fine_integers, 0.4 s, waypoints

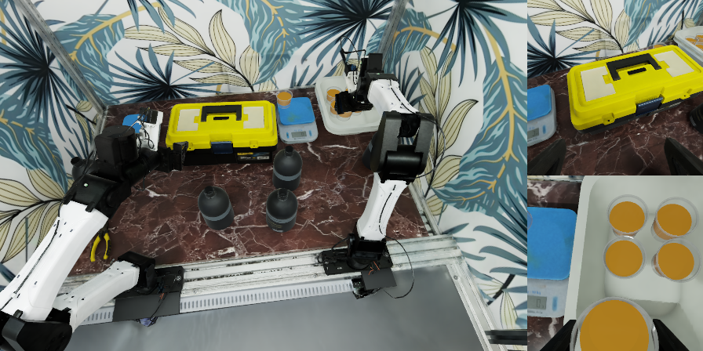R 489 -371 141, 53 6 -84, 8 -100 -2, 63. L 289 184 279, 82 -33 -47, -38 -93 0, 86. Camera -181 -28 852, 51 -4 -86, -10 -99 -2
48925,-37140,14066,-29748,-1149,-8608,6347,28916,18450,27894,24867,-4889,14984,8626

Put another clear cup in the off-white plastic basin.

48865,-37983,14720,-29637,-1035,-9760,5771,28954,18494,27858,24899,-4891,14956,8618
